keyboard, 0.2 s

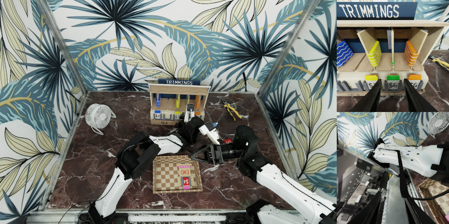R 100 609 282, -99 6 -15, -3 86 51, 43. L 119 764 590, 5 27 96, 100 -1 -5, 44. Camera 879, 2 78 62, 100 -2 0

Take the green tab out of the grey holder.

-
